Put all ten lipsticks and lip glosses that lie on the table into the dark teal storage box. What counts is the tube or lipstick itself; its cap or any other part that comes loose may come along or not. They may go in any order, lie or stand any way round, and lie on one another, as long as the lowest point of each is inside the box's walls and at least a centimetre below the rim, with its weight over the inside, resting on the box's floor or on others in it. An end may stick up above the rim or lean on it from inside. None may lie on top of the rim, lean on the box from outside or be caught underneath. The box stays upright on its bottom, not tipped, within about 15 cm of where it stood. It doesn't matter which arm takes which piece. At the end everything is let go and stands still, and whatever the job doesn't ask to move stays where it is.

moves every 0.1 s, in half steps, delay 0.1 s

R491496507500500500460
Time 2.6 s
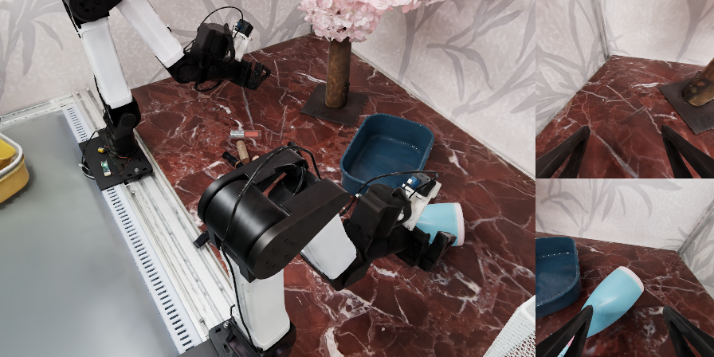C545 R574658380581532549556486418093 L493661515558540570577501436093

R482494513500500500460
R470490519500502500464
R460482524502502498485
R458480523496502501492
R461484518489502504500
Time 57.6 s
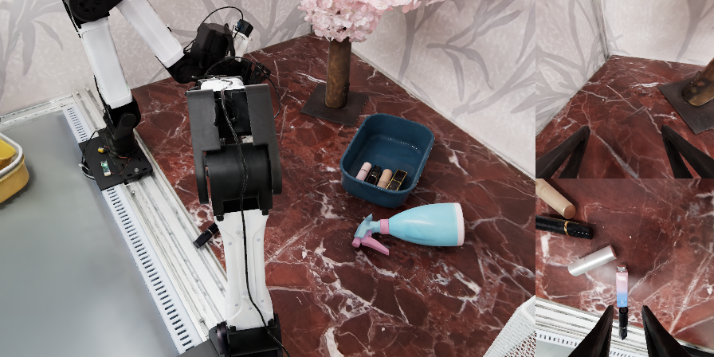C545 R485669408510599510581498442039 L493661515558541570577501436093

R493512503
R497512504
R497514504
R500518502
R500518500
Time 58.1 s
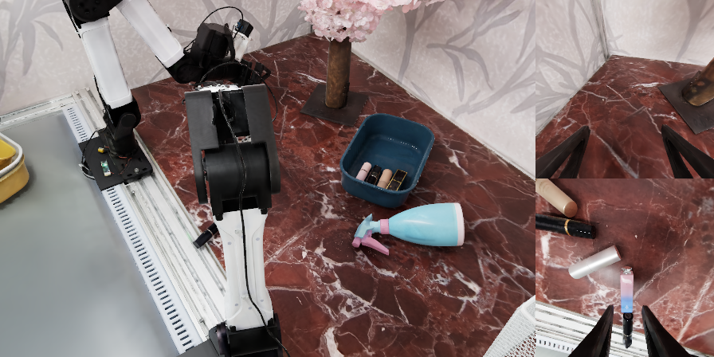C545 R484672409509599512581499442039 L493661515558541570577501436093

R500512500
R500506500
hold
hold
hold
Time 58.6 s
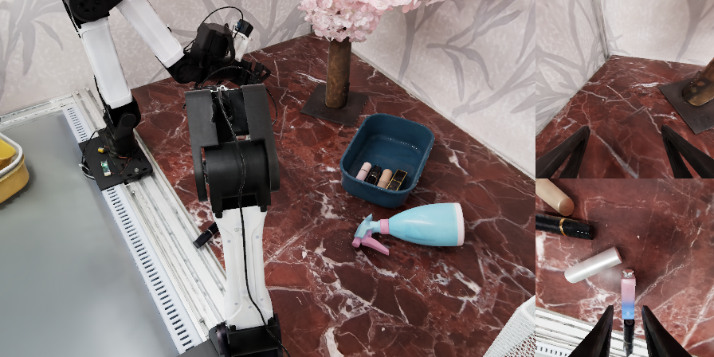C545 R484674409509599513581500442039 L493661515558541570577501436093

R501500496
R501500496
R501500496
R499500496
R499500496
R499500496
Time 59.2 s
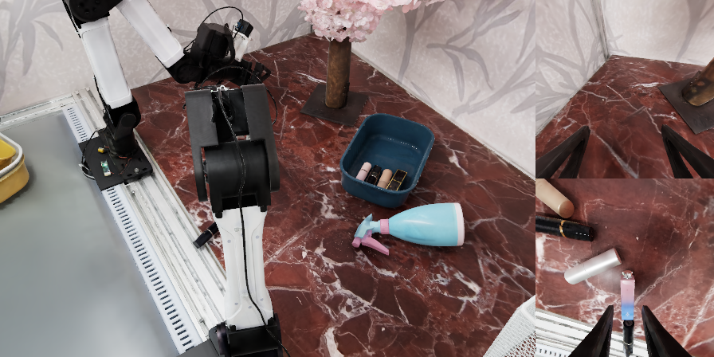C545 R484674409510599513581499441039 L493661515558541570577501436093

R499500496
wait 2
R500518500500508500500
R502538502500514500500
R504546503500512500500
R503542509502508500500
R501526516508504501500
R501518520510502502500
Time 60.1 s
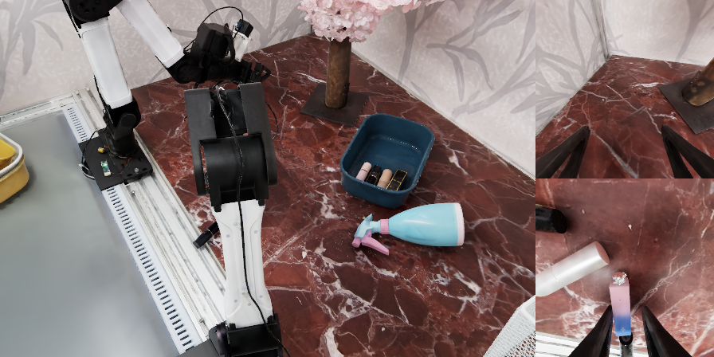C545 R485681407512599509578496438039 L493661515558541570577501436093

R501516518508500501500
R501520516506500501500
R501526516506500501489
R502532514506500501489
R504532513504500499480
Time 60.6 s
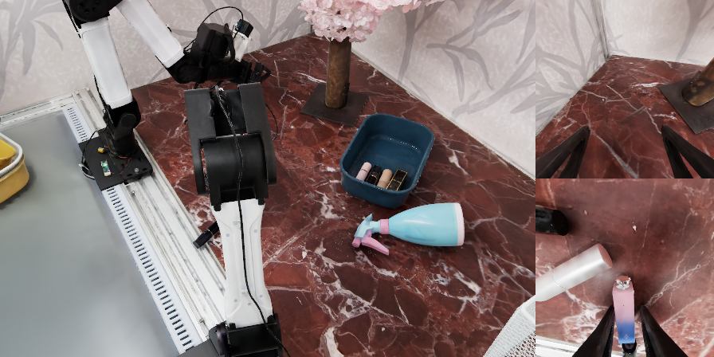C545 R484682408510599511578498438029 L493661515558541570577501436093

R505532509502500498486
R515494507501502496478
R521456506500502498481
R539436509498500498482
R554418519502500498482
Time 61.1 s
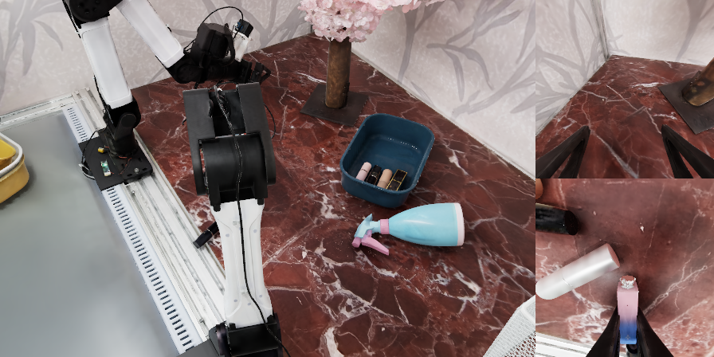C545 R485681408511599510578498438019 L493661515558541570577501436093

R568414528506496499490
R573414526506494499490
R552432519506492501490
R526450512506492501490
R507464505506492501490
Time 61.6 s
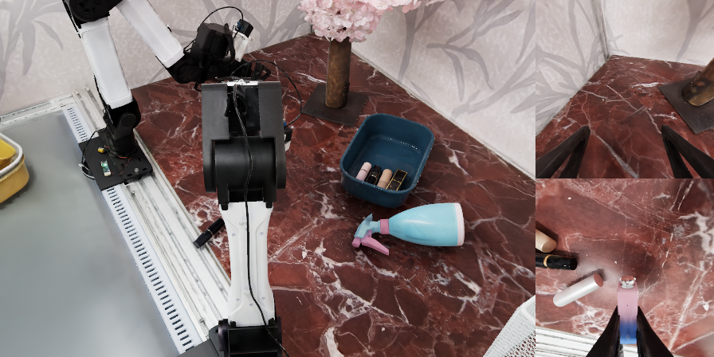C545 R496672412512599509577496437019 L493661515558541570577501436093

R501468508508494501490
R500466512510496502490
R500466514512496502490
R500468514510496502490
R500476512508498503490
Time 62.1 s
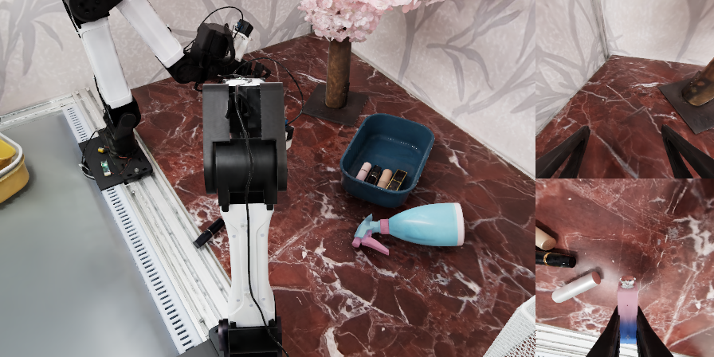C545 R496668412512599511579498439019 L493661515558541570577501436093

R499490508
hold
R498504500
R500504498
R500504498
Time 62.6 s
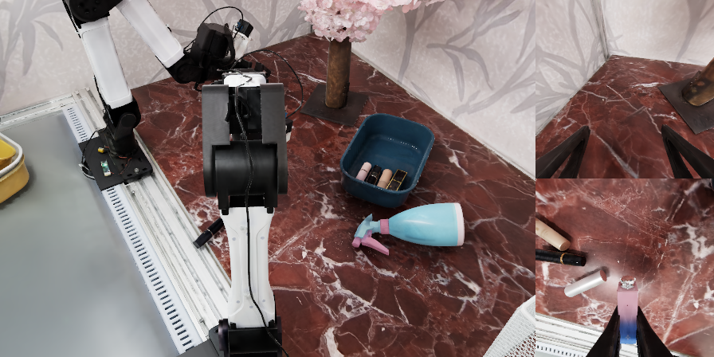C545 R496667412511599512580499440019 L493661515558541570577501436093

R502504500
R502504498
R502504498
R502504498
R502504498
R502504498
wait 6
R517498505
R537494510
R562488516500496500490
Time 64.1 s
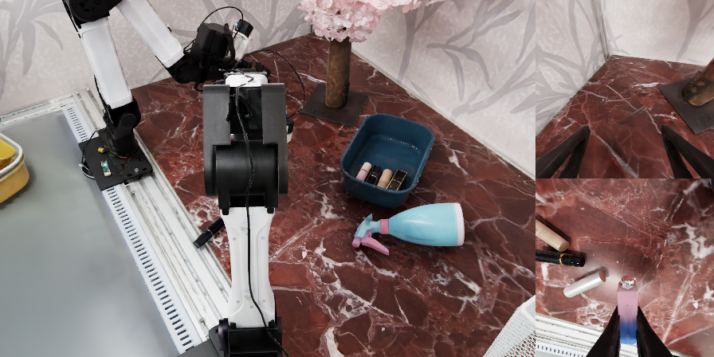C545 R498667412510599512579499439019 L493661515558541570577501436093

R575484525500494500490
R577482527500490500490
R575484527498488500490
R571486524498486500490
R573484524496486499490
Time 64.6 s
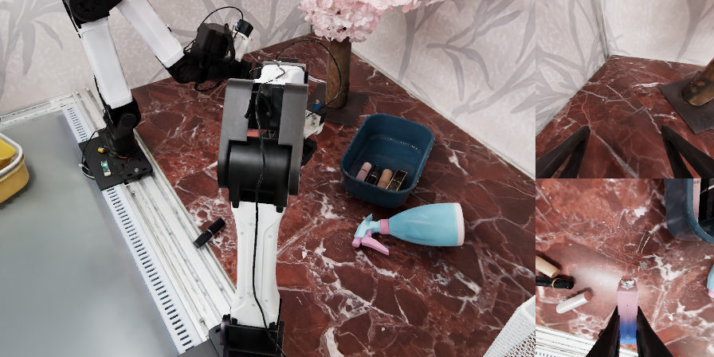C545 R515663417511599513579500439019 L493661515558541570577501436093

R573486522496486501490
R573486524496486501490
R573488522496486501490
R572490520496486501490
R572494520495486503490
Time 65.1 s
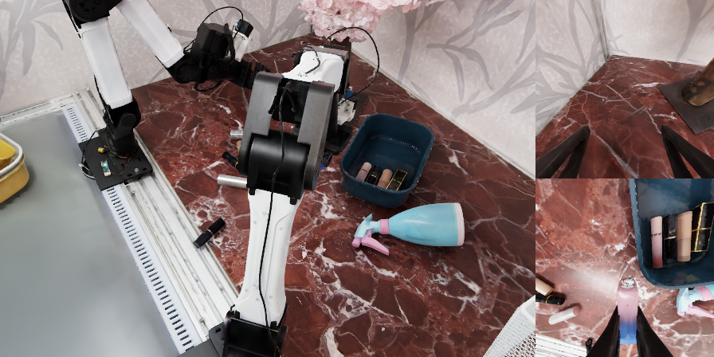C545 R534659423511598514582499443019 L493661515558541570577501436093

R574498520495486503490
R573506522495486503490
R572512520495486503490
R566528519495486503490
R560538518495488503490
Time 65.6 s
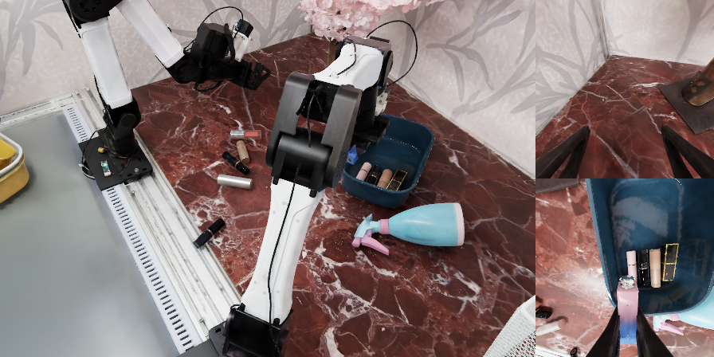C545 R550659427511598514584499446019 L493661515558541570577501436093

R537536512497490504490
R522540512497490504490
R512540512499492504490
R513542516502492502490
R515544517504494503490
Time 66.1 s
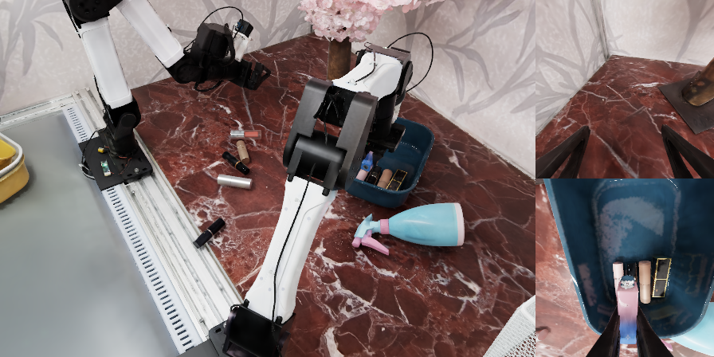C545 R556666427509599511586498450019 L493661515558541570577501436093

R512532516
R506532513
R502534511
R499540508
R499538508
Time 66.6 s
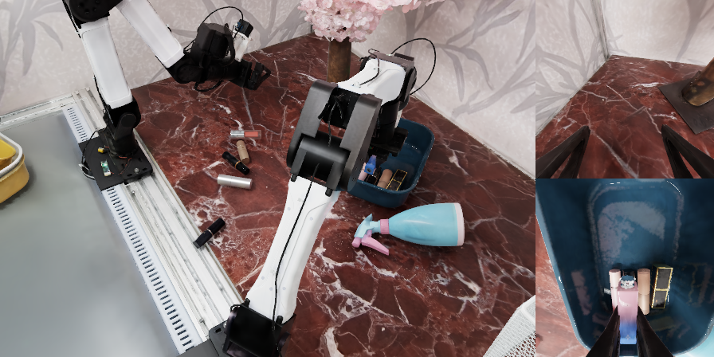C545 R558669428509599513587499451019 L493661515558541570577501436093

R499538506
R501538508
R499534506
R501530506500498502514
R499526506500498502512
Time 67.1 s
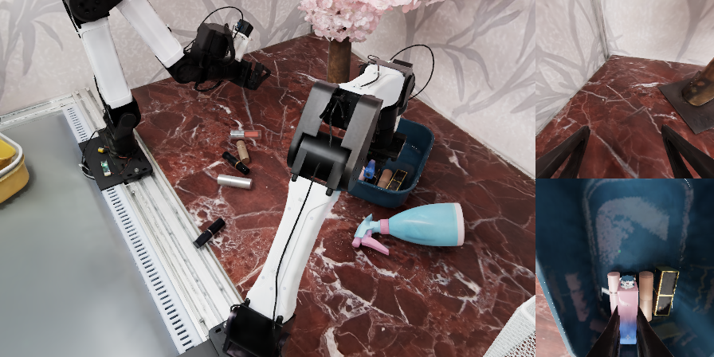C545 R558672428509599514587499451025 L493661515558541570577501436093

R499524506500498502510
R499524504
R498524502
R498524502
R498516500
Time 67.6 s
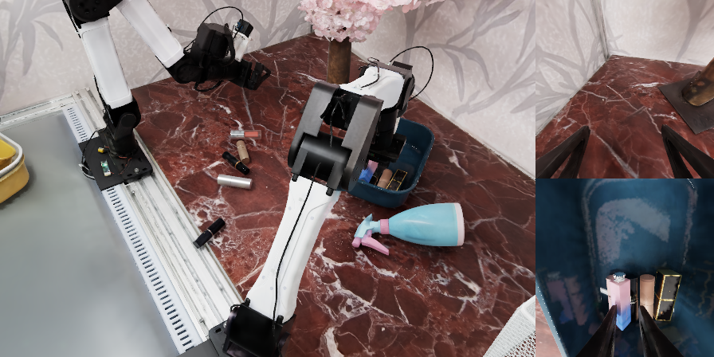C545 R558674429508599513588499452030 L493661515558541570577501436093

R498506502
hold
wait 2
R498478500
R496460497
R487434494
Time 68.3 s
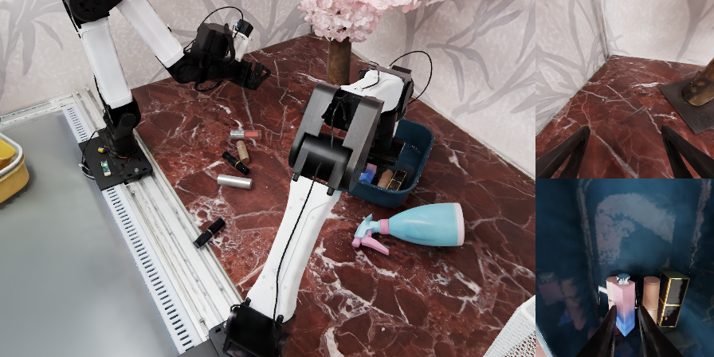C545 R558675428507599513588500452030 L493661515558541570577501436093

R479408492
R462396486502502498510
R451384478504504499510
R434382473507504497506
R422390469505506497500
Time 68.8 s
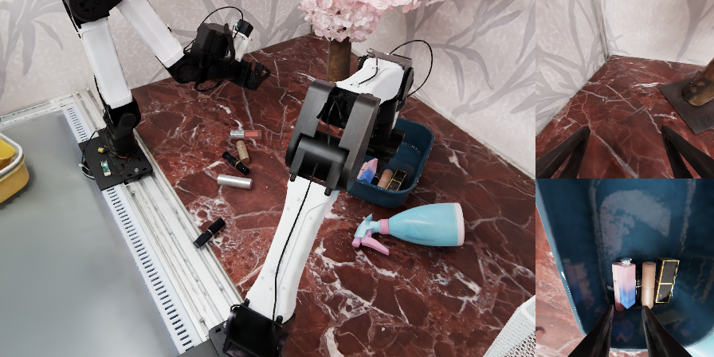C545 R552662426507599513587500451039 L493661515558541570577501436093

R413414461502506498500
R413434459500508498500
R412450455500508498500
R416452458503510496500
R417452460505510495500
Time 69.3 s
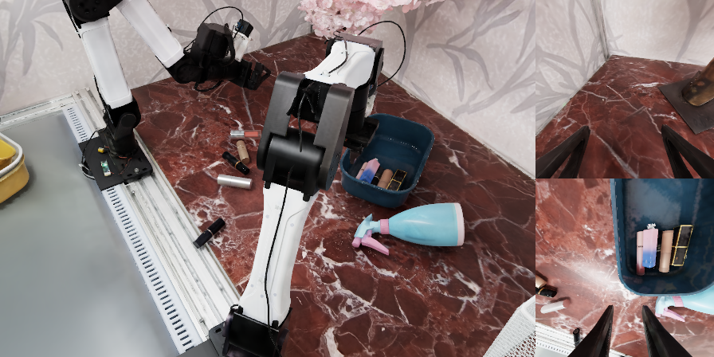C545 R536656418505599510587501451039 L493661515558541570577501436093

R421454465507510493500
R423460465508510491500
R425468465508512491500
R425474465509512493500
R426476468509512493500
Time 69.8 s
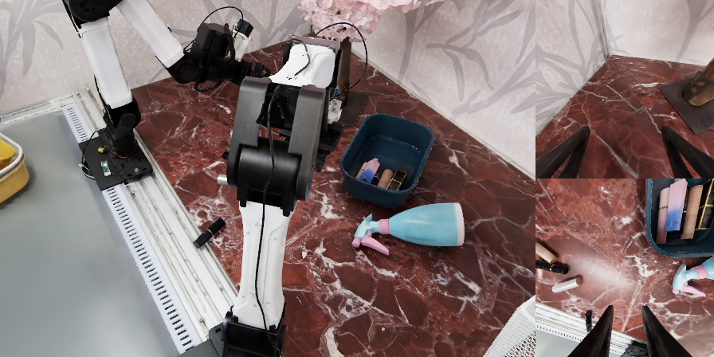C545 R517654410505599509586500449039 L493661515558541570577501436093

R426480468509512493500
R426482469509512493500
R426486468509512493500
R428490468509514493500
R428492468511514494500
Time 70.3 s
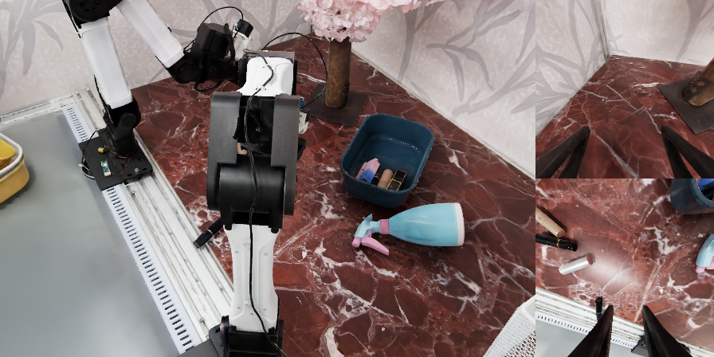C545 R500656402506599508585499447039 L493661515558541570577501436093

R430496468511514494500
R430498468511514494500
R432500470511514494500
R434504473511516494500
R436508473511516496500
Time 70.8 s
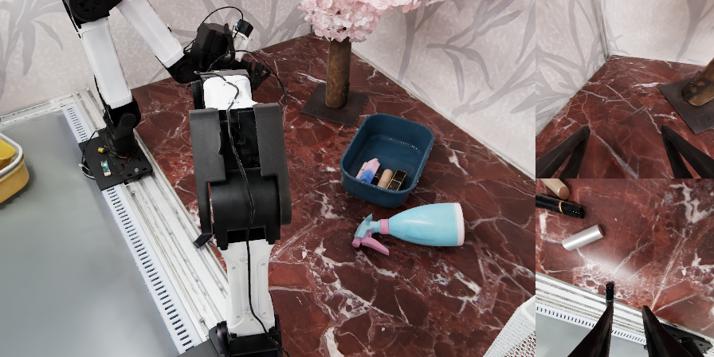C545 R485660395508599508584497446039 L493661515558541570577501436093

R438512473511516496500
R441514476513516496500
R462504486513514496500
R473508493513514496500
R482510499513512496500
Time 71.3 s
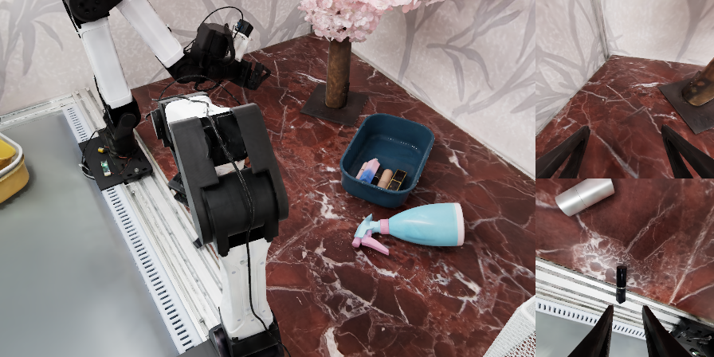C545 R473666390509599508582497443039 L493661515558541570577501436093

R482516497511510496500
R482516497509508495500
R491514503509508495500
R501514506507506495500
R507516507505504493500
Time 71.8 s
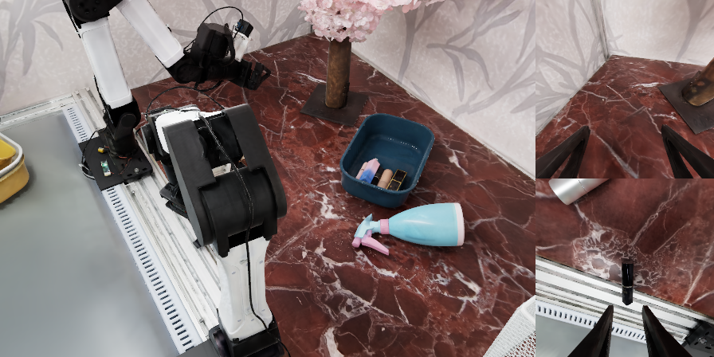C545 R470670388508599510580499440039 L493661515558541570577501436093

R507514507505504493500
R509514508505504493500
R509512506505504495500
R509508506505504495500
R509504506505502495500
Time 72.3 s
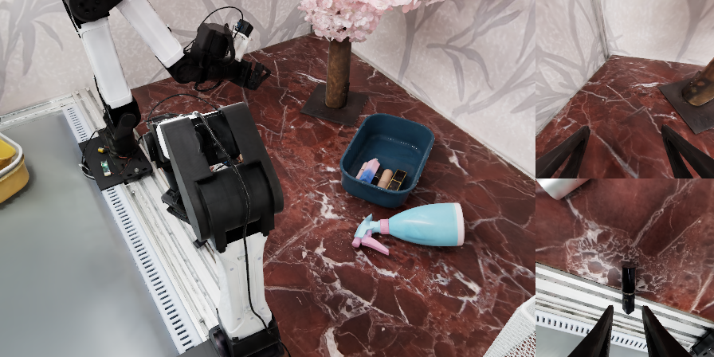C545 R470674389509599510580499440039 L493661515558541570577501436093

R507498505505502495500
R508496503505502493500
R508496501503502492500
R510496502503502492500
R510496502503502494500
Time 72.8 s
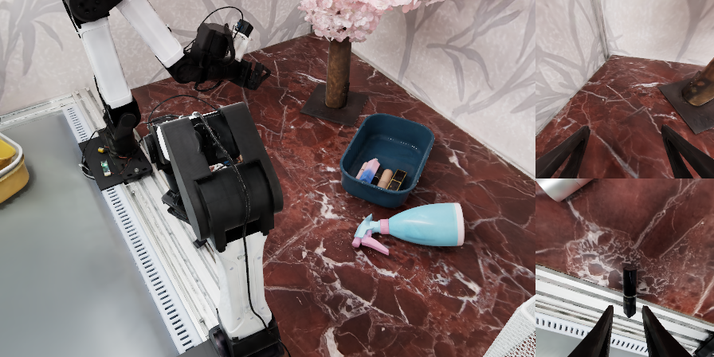C545 R470674390510599512580499440039 L493661515558541570577501436093

R506496499
R504498499
hold
hold
hold
